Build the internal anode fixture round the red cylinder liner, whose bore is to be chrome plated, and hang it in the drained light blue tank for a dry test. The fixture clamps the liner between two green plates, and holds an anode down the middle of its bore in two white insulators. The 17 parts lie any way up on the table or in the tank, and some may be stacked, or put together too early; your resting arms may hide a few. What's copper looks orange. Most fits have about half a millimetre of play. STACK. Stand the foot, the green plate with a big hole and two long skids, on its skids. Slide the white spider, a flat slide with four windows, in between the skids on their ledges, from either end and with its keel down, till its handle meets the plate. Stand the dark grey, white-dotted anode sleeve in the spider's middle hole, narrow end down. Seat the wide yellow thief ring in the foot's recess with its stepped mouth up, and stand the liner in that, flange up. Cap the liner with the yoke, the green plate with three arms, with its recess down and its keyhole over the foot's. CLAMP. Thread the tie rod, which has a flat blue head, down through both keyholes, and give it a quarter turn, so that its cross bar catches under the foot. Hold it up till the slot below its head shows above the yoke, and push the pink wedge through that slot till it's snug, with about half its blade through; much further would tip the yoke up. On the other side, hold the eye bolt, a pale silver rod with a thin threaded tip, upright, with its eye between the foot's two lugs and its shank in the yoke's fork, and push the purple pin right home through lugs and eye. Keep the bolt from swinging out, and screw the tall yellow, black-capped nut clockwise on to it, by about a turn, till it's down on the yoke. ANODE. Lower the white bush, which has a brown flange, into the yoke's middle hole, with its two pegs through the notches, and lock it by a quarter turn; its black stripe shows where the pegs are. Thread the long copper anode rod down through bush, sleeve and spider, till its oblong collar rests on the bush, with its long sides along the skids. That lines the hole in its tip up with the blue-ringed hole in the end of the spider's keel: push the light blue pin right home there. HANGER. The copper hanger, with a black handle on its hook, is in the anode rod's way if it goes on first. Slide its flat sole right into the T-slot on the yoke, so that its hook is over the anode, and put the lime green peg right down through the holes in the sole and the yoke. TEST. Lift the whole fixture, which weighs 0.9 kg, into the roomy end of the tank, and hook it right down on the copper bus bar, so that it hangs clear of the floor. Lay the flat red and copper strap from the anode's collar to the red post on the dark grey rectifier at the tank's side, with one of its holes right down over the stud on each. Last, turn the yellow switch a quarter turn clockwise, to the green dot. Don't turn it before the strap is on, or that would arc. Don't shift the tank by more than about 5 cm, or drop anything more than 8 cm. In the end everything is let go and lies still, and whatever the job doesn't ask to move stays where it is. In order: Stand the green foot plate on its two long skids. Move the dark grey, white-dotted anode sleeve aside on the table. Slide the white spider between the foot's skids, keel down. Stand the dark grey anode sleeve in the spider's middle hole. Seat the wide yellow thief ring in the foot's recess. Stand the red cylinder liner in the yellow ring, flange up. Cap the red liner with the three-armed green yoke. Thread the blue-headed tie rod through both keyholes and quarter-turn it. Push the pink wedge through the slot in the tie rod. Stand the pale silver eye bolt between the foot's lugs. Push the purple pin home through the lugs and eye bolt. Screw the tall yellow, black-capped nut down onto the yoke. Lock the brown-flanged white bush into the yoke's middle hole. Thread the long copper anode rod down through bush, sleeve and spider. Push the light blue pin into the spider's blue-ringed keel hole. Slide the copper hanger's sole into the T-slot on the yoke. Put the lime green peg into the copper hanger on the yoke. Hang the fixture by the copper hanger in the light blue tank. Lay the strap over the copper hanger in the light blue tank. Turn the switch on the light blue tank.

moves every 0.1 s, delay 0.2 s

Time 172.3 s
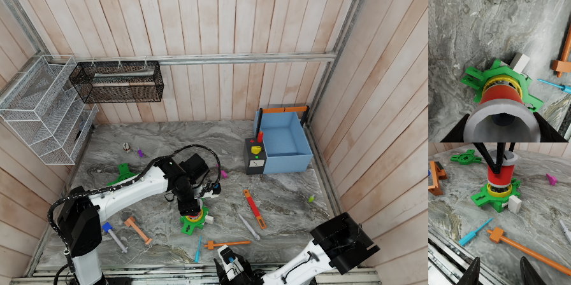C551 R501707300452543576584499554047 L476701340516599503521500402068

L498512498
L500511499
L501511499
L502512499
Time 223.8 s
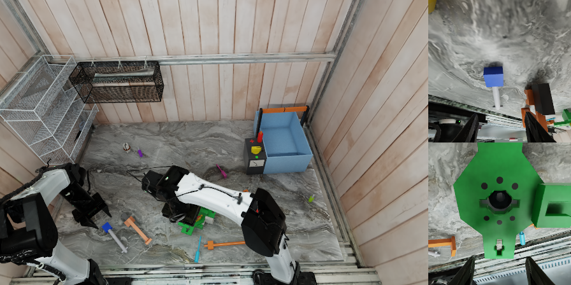C551 R471693324501600500595499469059 L394711328530593477568496573051

L496506494495499501500
L497504493495499501500
L498504492494499501500
L498504491494499501500
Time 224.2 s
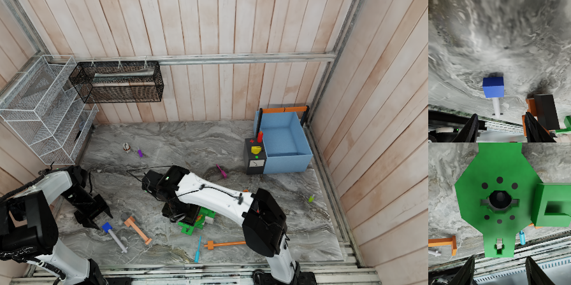C551 R471692324500600500595500469059 L393714329529593478568496573051

L498503492494499500500
L499502493495499500500
L500500494496499500500
L501499496
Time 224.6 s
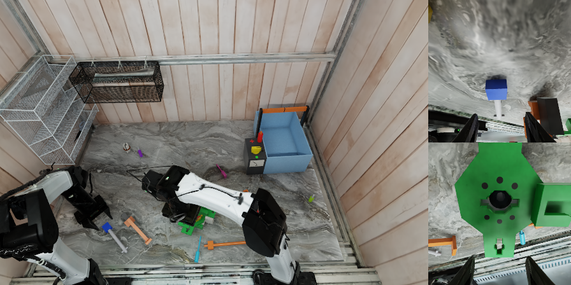C551 R471692324500600500595500469059 L393715328528593476568498574051

L501499497
hold
hold
hold
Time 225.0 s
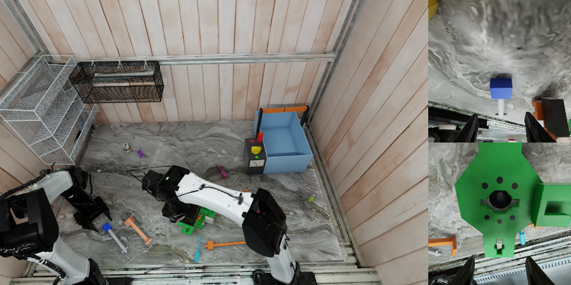C551 R471692324500600500595500469059 L393715327528592474567501574051

hold
L501506501
L501513501
L500520501
L500523503
L499521506503500500500
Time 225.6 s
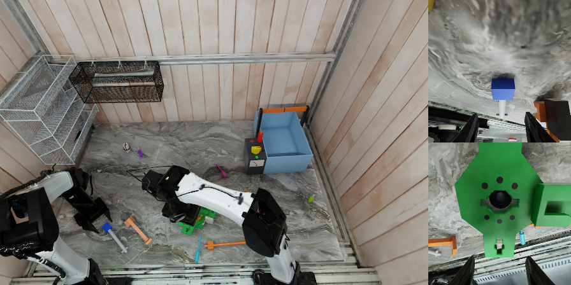C551 R471692324500600500595500469059 L393717326529592472567502574051

L498517508504500501500
L498512509504500501500
L498507508504500500500
L499504507503500500500
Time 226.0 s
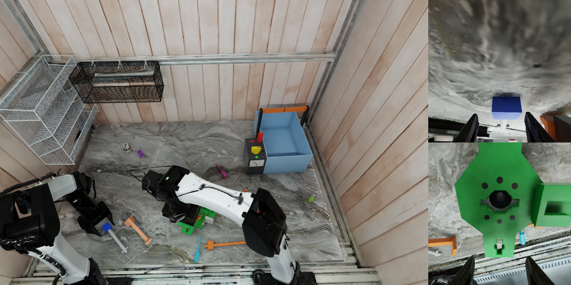C551 R471692324500600500595500469059 L393722325529591471567502574051

L499503505
L500503504
L500503504
L500502504
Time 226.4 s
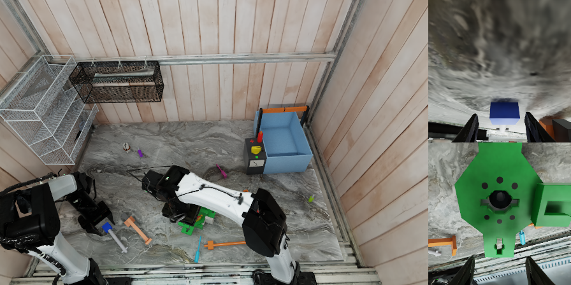C551 R471692324500600500595500469059 L393723326529592472567502574051

L500501502
hold
hold
hold
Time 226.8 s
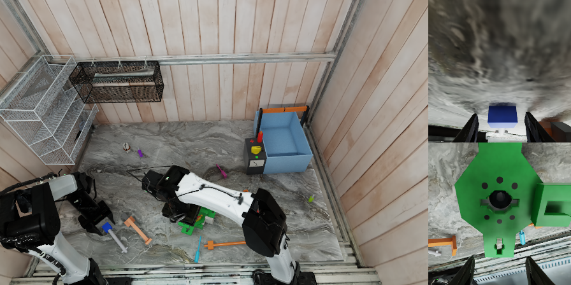C551 R471692324500600500595500468059 L393724327528592473567501574051

hold
L501500500500500500460
L500500500500500500460
L500500500500500500467
L500500500500500500476
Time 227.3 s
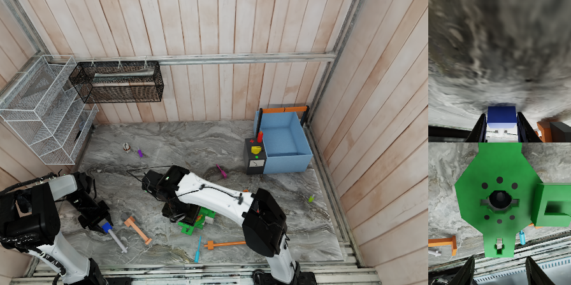C551 R471692324500600500595500468059 L393724327529592474567500575029

L500500500500500500476
L500500500500500500476
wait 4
R513496495500500500460 L500495500
R527492490500500500460 L500491500
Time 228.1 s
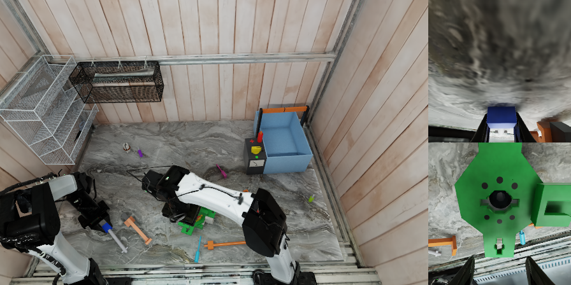C551 R471692324500600500595500468059 L393724327529592474567500575025

R547490481499497500460 L500487500
R559489477498495501480 L500482500
R553495479494486503495 L500479502
R542502483491478505500 L499476503
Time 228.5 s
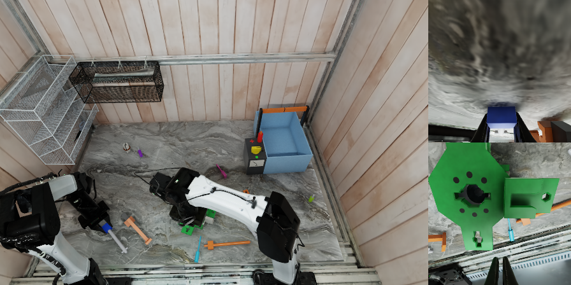C551 R480689320500600500595500469003 L393724326529592473567501575025

R523509488487465510500 L499476503
R511513490485454514500 L500476501
R500510493486448521500 L500476501
R494506494488446527500 L500475501
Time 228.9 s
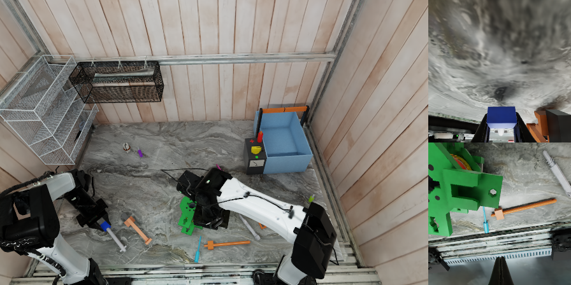C551 R495687316495600492599504487000 L393719327529592473567501575025

R491503495492447531500 L501472502502501499490
R490500495495449533500 L502469502502502499490
R490499496498453534500 L512459509508510495490
R490497497500457535500 L523451515513518491490
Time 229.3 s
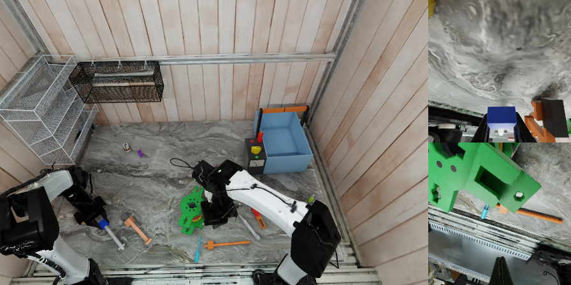C551 R496688316482595476592525529000 L393715327529592473567501574026

R490497498503462534500 L539449523522530485490
R490496499504466533500 L552451527527539480490
R490495500506469532500 L560455526531545477490
R491493501507472532500 L563457525533547475490
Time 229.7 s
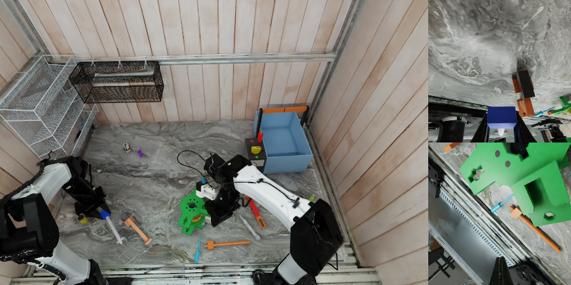C551 R495687318466588466565548560000 L399703333532593480579485560026

R492493502508474532500 L565455521535547475490
R492493502509475532500 L566451519537548474490
R492491503511477533500 L567447514540547473490
R492491504513478534500 L567444510541547472490
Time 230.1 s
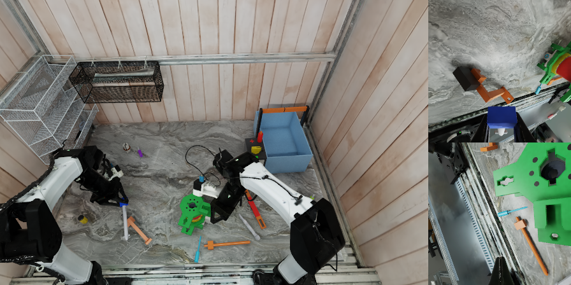C551 R494685320453580463534555576000 L417694340545588487589456511026

R494488506517478537500 L567442503542546471490
R494485509521477540500 L567438500543546470490
R493482514527478544500 L565436493543545469490
R492481519532478547500 L563433489544544468490
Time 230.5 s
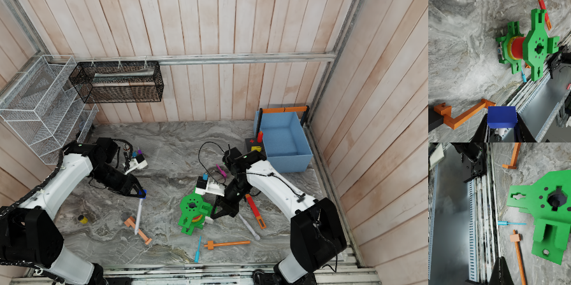C551 R494682323439570463503549587000 L436682341561579489568441456026

R485490525530482542500 L560432482545542466490
R477498531527485536500 L558430477545542464490
R472507529518490526500 L553433471544540463490
R471510527511494519500 L549436469543539462490
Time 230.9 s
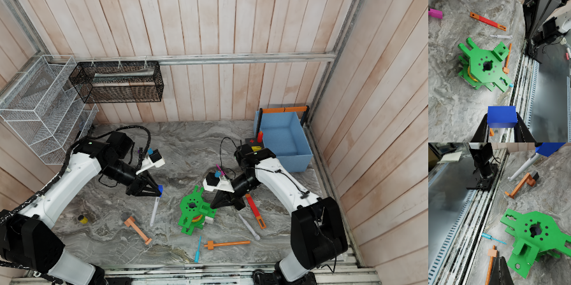C551 R493678330422554468472517595000 L454669336574566484525451416026

R473508522506496513500 L537451474536530467490
R474507518503497510500 L527463481529523471490
R477506514501498508500 L517475489522515478490
R480505511499499507500 L512484492516510483490
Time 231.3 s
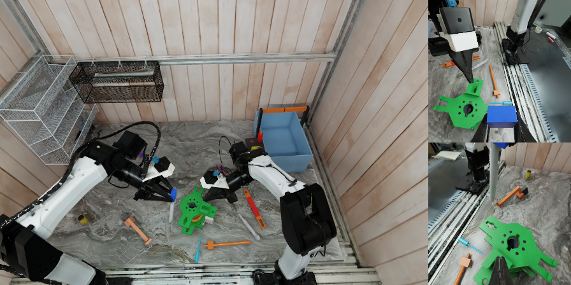C551 R486682338418548469465500594000 L467659328582551474482478404026

R481505509497499506500 L509489494512507486490
R481506509496499506500 L508490494511506487490
R481507508496499506500 L507490495510505488490
R482507507496499506500 L507491495509504489490
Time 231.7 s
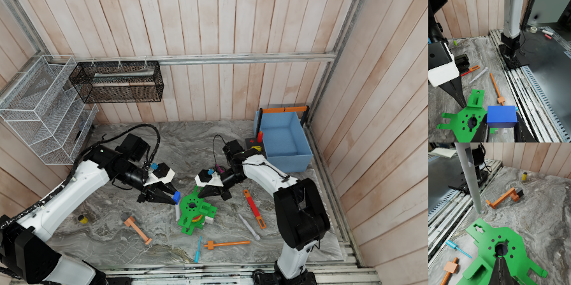C551 R482684341417547470465496594000 L469660326584546472474489404026

R482507507496499505500 L506492496508504490490
R482508507496499505500 L506493496508504490490
R483509506496499505500 L506493497508503490490
R484511505496499505500 L506494497508503490490
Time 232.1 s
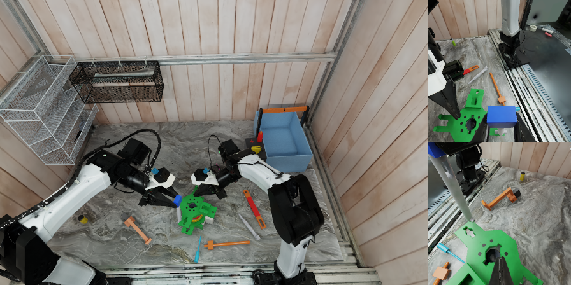C551 R478686344416546470465497594000 L469664326584546471472491404026

R486513503496499505500 L506489497508503490490
R488516502496498505500 L506484498508503491490
R491514500496498505500 L506482499507503491490
R494511497495498504500 L506483499507503492490
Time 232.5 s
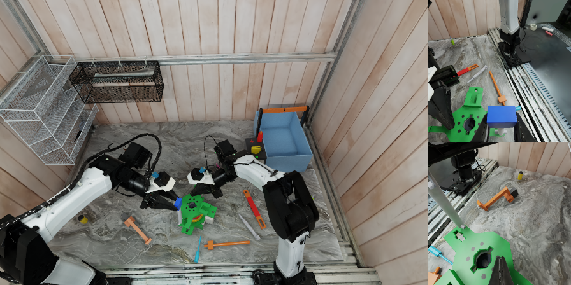C551 R475689346416546471466496594000 L469667325585545471472491404026

R495507495495498504500 L506483499507503492490
R496506494495498504500 L506483499507503492490
R496506494495498504500 L505485499506502493490
R496506493494498504500 L503487499505502495490
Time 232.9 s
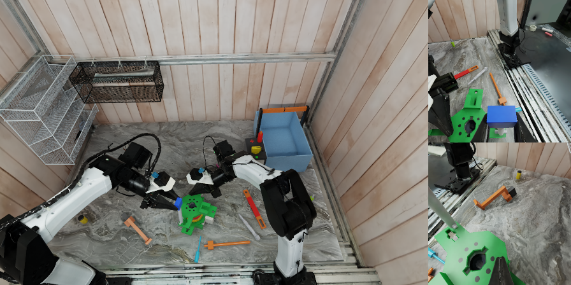C551 R474691347416545471466495594000 L470666325585543471471493405026

R497506493495498503500 L502491500503501497490
R498505495496499502500 L501494500
R499501498 L501496500
L500497500
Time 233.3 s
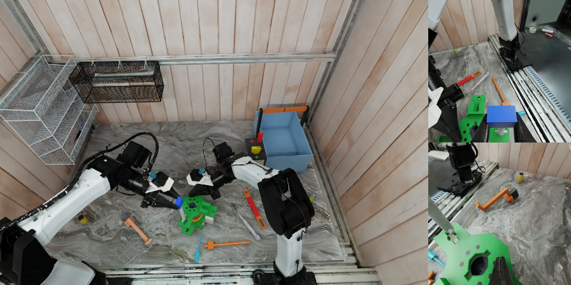C551 R473692346415542469465498594000 L471664325587541471469499405026

hold
hold
hold
hold
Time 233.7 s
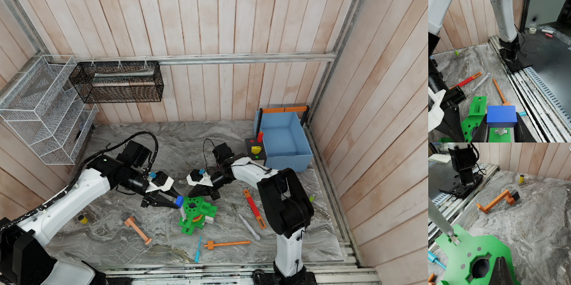C551 R473692345414541468464499593000 L471663325587540472469500405026

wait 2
R501504500500500499500 L500502499
R501507500500500498500 L501504498500498500490
R502509500 L501505498
R502508500500499497500 L501507498
R502509500501499497500 L501510501
R502510500502499497500 L501513502
R502510501502500497500 L500514501498498502490
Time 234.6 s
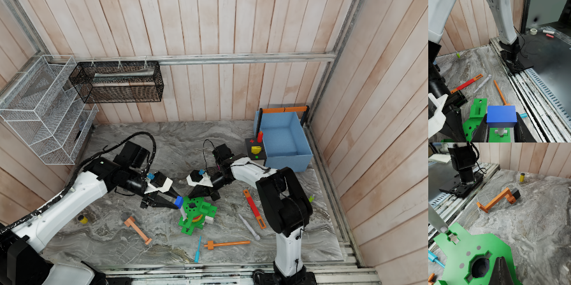C551 R473694345415541467464501593000 L471661324588539473470503405026

R502508501502500497500 L500514501498499502490
R503511501502500496500 L500512501
R503514501502499495500 L500510501
R503516501502499495500 L500510501
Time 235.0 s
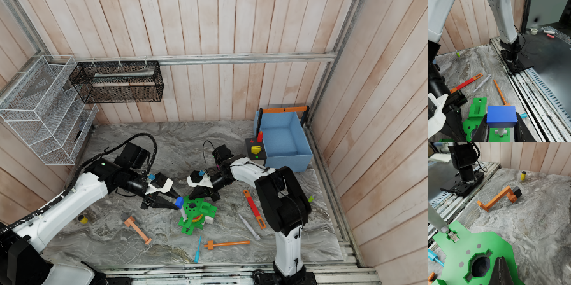C551 R473695345415541467464501593000 L471663324588539473470502405026

R504517501502500494500 L500511501
R504517501502500493500 L500510501
R504517501502500493500 L500508501
R504517501502500493500 L501506502
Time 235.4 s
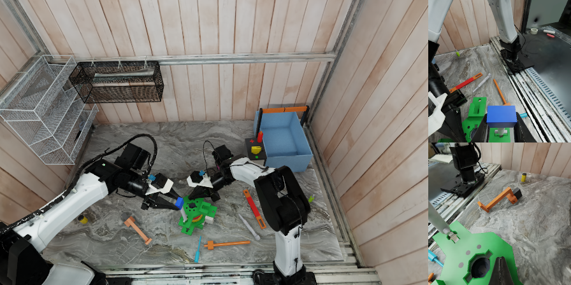C551 R473695345415540466463500593000 L471664324588539473470501405026

R504517501502501493500 L500506502
R504517501501501493500 L500505502
R504517501501501493500 L500506501
R505517501501501493500 L500506502
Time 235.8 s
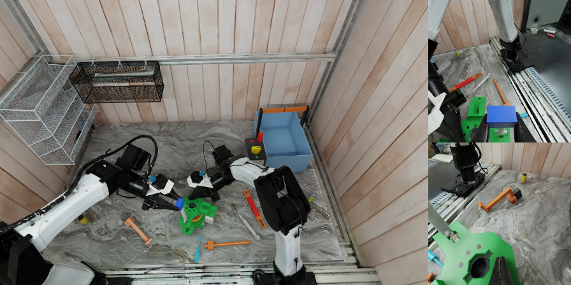C551 R472695345415540466463500593000 L471665324588539473470502405026

R504516501501501493500 L500506501
R504516501501501493500 L500506501
R504516501501501493500 L500506501
R504516501501501493500 L499505502
